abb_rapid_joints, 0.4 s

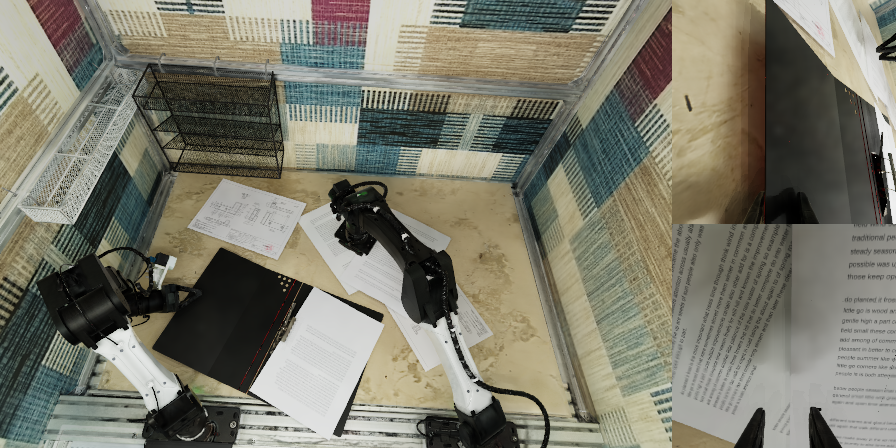R joints 33 147 138 -75 5 62, 446 -43 45, 12 -3 -99, -50 -87 -4, 26. L joints 41 118 58 -48 60 54, 298 374 24, 45 -75 -49, -26 -63 73, 18. Camera -110 11 967, 57 0 -82, 4 -100 3
T_ROB_R: MoveAbsJ [33.2,147.2,138.0,-75.1,5.4,62.0], vmax, fine, tool0;
T_ROB_R: g_MoveTo 26.5;
T_ROB_L: MoveAbsJ [41.3,118.1,57.8,-47.6,59.8,54.0], vmax, fine, tool0;
T_ROB_L: g_MoveTo 18.0;

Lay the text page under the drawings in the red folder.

T_ROB_R: MoveAbsJ [33.3,151.9,142.7,-78.2,5.6,61.9], vmax, fine, tool0;
T_ROB_R: g_MoveTo 27.0;
T_ROB_L: g_MoveTo 13.8;
